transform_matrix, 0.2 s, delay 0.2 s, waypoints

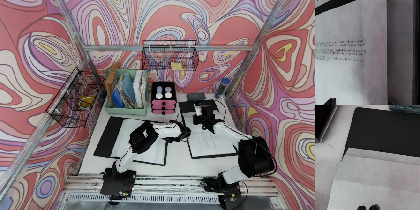R 404 -167 111, 68 23 -69, 31 -95 0, 2. L 276 68 40, 40 54 -74, -9 -78 -62, 43. Camera -143 38 891, 63 8 -77, 9 -100 -2
right matrix: 0.659 0.314 0.684 0.404 0.218 -0.949 0.226 -0.167 0.720 0.000 -0.694 0.111; gripper: 0.002
left matrix: 0.913 -0.087 0.399 0.276 -0.311 -0.781 0.542 0.068 0.264 -0.619 -0.740 0.040; gripper: 0.043

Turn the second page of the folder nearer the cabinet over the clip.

right matrix: 0.668 0.311 0.676 0.405 0.217 -0.950 0.224 -0.167 0.712 -0.003 -0.702 0.112; gripper: 0.001
left matrix: 0.901 -0.064 0.428 0.281 -0.299 -0.808 0.509 0.065 0.313 -0.586 -0.747 0.051; gripper: 0.044
